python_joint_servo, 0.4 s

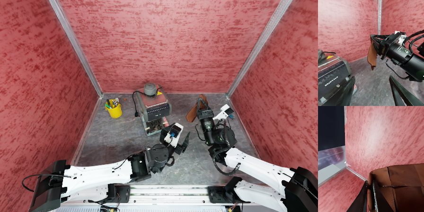R joints 36 70 31 63 23 58, 335 -141 365, 91 17 37, 41 -33 -85, 9. L joints -72 72 44 26 -37 0, 213 -40 308, 81 -58 -4, -58 -81 -4, 70. Camera -53 59 798, 64 0 -77, 0 -100 1
right.servo_j([0.626, 1.225, 0.542, 1.103, 0.408, 1.016])
right.gripper.move(0.009)
left.servo_j([-1.260, 1.261, 0.769, 0.445, -0.650, 0.000])
left.gripper.move(0.070)

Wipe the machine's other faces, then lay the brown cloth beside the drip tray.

right.servo_j([0.620, 1.209, 0.546, 1.107, 0.394, 1.005])
right.gripper.move(0.000)
left.servo_j([-1.248, 1.432, 0.636, 1.015, -0.633, 0.131])
left.gripper.move(0.071)
